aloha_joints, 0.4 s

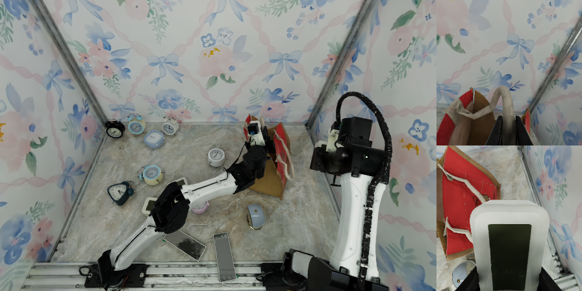R joints -16 72 98 -82 0 -1, 261 -382 327, 54 -15 -83, -28 -96 0, 52. L joints -60 147 132 26 -46 -15, 445 -227 282, 96 -25 11, -27 -88 39, 12. Camera -115 -43 877, 63 -1 -78, -1 -100 1
[-1.049, 2.566, 2.301, 0.446, -0.798, -0.268, 0.13, -0.288, 1.254, 1.707, -1.423, -0.007, -0.013, 0.57]

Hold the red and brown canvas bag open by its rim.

[-1.034, 2.496, 2.183, 0.775, -1.103, -0.620, 0.00, -0.288, 1.254, 1.707, -1.423, -0.007, -0.013, 0.41]
